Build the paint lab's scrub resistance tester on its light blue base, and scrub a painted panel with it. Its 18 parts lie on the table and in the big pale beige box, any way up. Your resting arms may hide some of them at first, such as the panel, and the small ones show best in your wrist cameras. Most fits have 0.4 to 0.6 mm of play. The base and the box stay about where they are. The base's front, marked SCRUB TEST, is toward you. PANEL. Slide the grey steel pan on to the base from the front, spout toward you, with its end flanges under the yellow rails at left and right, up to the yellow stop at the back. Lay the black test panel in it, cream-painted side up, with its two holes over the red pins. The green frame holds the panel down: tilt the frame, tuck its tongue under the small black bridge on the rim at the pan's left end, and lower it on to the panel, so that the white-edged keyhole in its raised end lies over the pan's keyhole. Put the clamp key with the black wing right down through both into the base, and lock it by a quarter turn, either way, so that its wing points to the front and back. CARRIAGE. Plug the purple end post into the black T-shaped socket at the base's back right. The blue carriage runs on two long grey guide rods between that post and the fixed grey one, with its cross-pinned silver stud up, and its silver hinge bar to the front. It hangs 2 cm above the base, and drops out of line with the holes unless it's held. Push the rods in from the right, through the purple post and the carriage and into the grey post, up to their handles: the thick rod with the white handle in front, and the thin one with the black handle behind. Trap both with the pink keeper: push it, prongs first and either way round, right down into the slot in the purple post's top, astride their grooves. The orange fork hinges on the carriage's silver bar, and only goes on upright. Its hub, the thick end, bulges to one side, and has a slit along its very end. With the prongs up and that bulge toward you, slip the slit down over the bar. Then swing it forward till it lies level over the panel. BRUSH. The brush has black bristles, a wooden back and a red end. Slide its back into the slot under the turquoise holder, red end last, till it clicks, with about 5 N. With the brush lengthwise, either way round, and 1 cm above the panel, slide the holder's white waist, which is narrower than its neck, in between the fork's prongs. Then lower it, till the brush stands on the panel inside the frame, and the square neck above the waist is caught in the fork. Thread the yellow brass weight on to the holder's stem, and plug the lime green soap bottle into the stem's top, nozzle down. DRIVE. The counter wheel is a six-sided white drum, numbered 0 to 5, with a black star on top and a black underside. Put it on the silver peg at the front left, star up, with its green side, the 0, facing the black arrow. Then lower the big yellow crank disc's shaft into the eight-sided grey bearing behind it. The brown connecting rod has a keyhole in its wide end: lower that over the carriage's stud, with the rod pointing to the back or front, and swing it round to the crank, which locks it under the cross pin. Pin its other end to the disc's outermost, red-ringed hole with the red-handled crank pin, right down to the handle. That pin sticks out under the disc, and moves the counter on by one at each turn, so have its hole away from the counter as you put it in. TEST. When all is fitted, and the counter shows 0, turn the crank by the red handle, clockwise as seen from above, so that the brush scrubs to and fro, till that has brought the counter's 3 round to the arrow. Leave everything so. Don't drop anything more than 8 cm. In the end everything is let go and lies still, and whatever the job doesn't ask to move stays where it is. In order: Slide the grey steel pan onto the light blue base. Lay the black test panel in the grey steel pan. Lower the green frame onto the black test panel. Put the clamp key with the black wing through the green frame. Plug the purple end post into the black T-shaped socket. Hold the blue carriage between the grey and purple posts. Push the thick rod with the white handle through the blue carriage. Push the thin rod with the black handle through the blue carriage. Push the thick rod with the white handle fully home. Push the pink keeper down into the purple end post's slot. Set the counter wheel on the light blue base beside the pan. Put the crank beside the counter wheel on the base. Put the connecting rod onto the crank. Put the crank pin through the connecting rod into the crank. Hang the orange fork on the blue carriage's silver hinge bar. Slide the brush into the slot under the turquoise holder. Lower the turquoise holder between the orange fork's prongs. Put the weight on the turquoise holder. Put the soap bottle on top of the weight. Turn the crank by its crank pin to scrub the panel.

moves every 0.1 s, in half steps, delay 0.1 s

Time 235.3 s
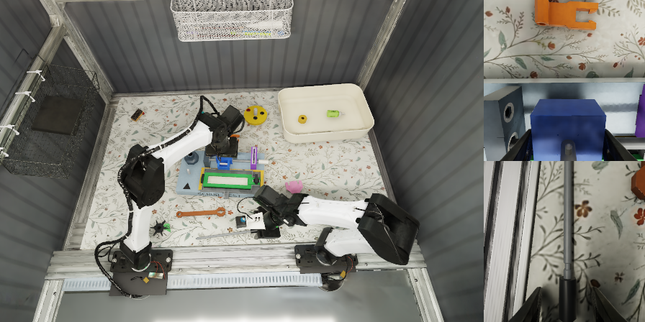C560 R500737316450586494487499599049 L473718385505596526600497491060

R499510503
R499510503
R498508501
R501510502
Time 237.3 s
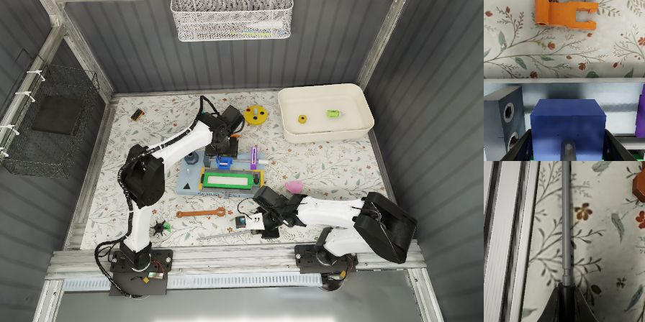C560 R499738316448585494487499599015 L473718385505596526600497491060

R503486501
R505474502
R505452502
R502432504
R497430504503500501490
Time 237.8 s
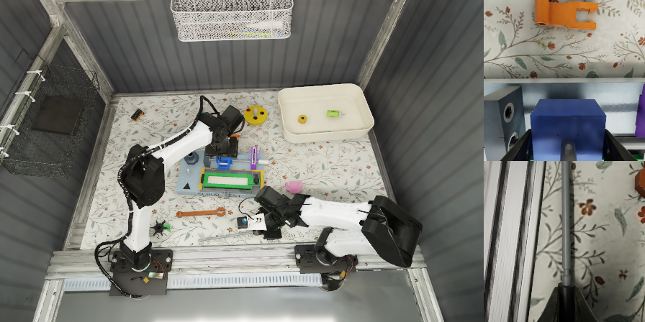C560 R500735315449586493487500599015 L473718385505596526600497491060

R500440500
R507460496497500495490
R507468496498502492490
R502468499
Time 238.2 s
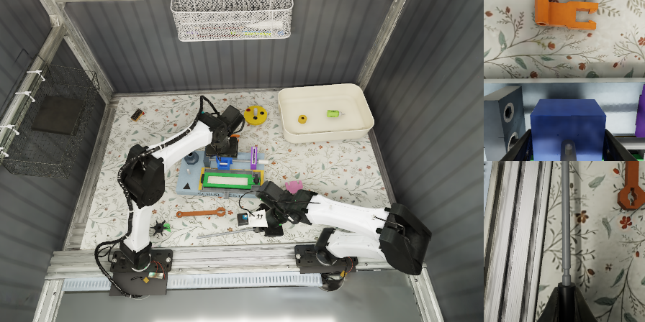C560 R501728315449586493487500599015 L473718385505596526600497491060

R498466501
R498466505
R495464507
R493462508
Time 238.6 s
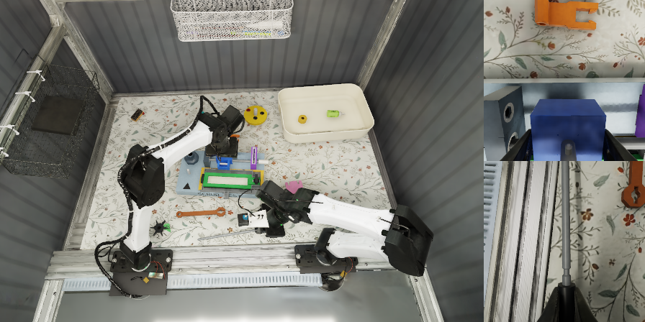C560 R502724313451587491487502599015 L473718385505596526600497491060

R491462509
R493462508
R493462508
R493462508
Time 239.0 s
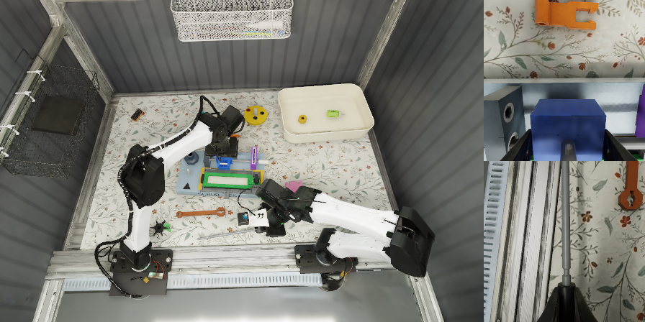C560 R502721312451587491487502599015 L473718385505596526600497491060

R493460508505504502490
R493462508504504500490
R493462508505502502490
R493462508505502502490
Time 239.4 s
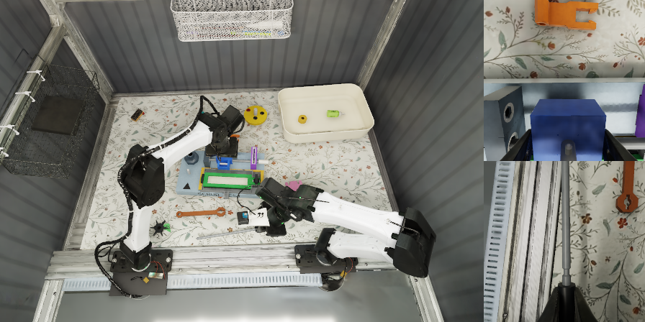C560 R502718312451587491487502599015 L473718385505596526600497491060

R493462508505502502490
R493460508505502502490
R493460508505504502490
R497462506504504500490
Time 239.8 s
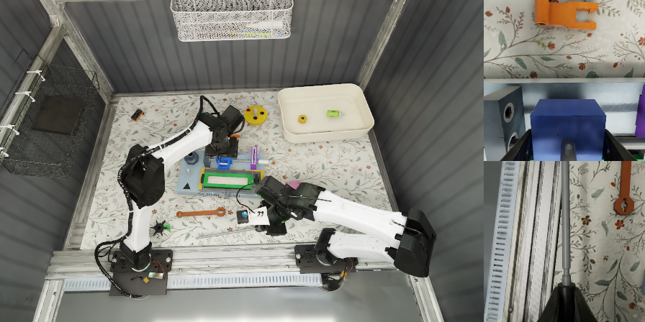C560 R502714312452587491487503599015 L473718385505596526600497491060

R500464504504504498490
R514464497502502492490
R528464489499502485490
R527428490502494487490
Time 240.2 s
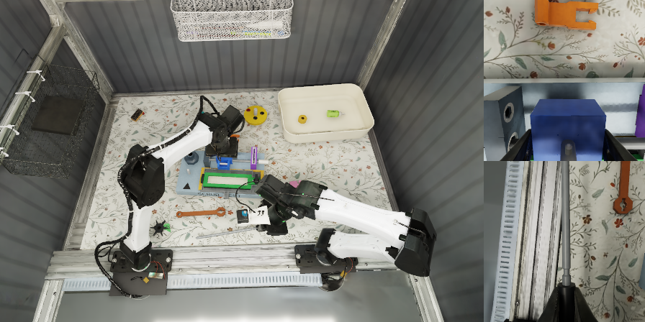C560 R503711310454588491487504599015 L473718385505596526600497491060

R521394493504486491490
R513368525509482500490
R513368550510478502490
R535406588506486499490
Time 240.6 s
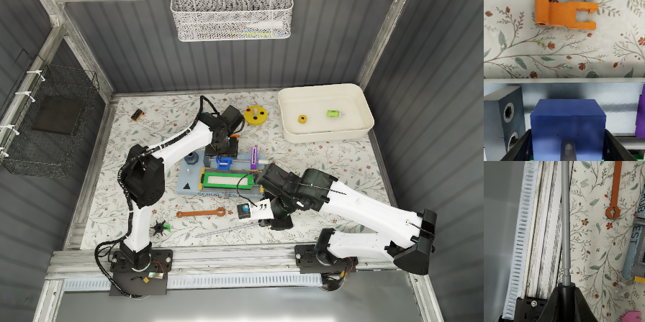C560 R504694312455589491483501599015 L473718385505596526600497491060

R553436608503492496490
R573464620501494497490
R577472620503492501490
R583476621508492507490
